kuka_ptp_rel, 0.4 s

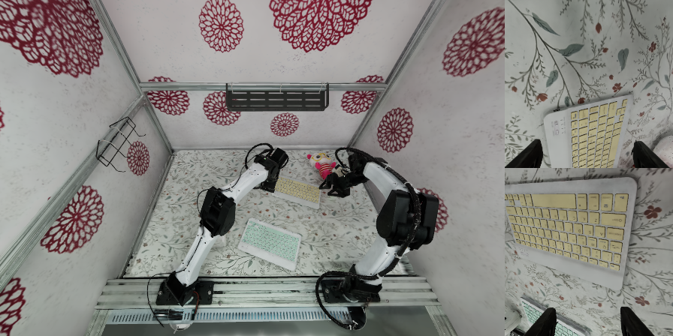R joints -11 109 86 -65 -29 12, 379 -291 105, 16 46 -87, -32 -81 -49, 51. L joints -39 140 131 -59 -7 -109, 446 -41 89, 37 -16 -92, 86 -31 40, 75. Camera -57 60 798, 64 -1 -77, -1 -100 0

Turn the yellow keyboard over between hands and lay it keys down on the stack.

R: GRIP(50.2)
L: PTP_REL {A1 -0.08, A2 0.17, A3 0.22, A4 -0.16, A5 -0.37, A6 0.07}
L: GRIP(75.1)
